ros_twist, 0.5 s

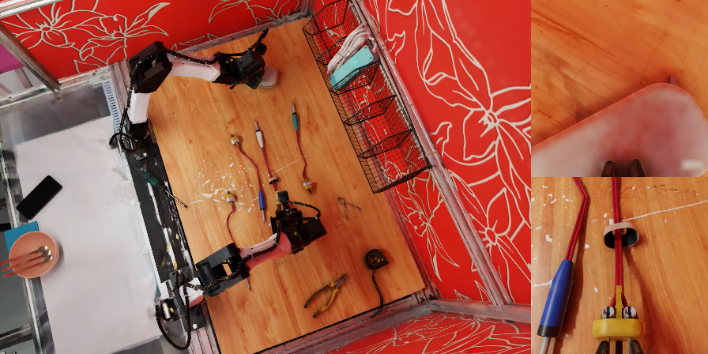R 387 -130 54, 6 73 -68, 99 -10 -2, 14. L 473 369 59, 52 34 -78, 56 -83 1, 11. Camera 246 -350 1400, 9 24 -97, 94 -33 1

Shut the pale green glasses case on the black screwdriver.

right_twist: {linear: {x: 0.000, y: 0.000, z: 0.000}, angular: {x: 0.00, y: 0.00, z: 0.00}}
right_gripper: {position: 0.007}
left_twist: {linear: {x: 0.004, y: -0.001, z: 0.002}, angular: {x: 0.01, y: 0.00, z: 0.01}}
left_gripper: {position: 0.010}
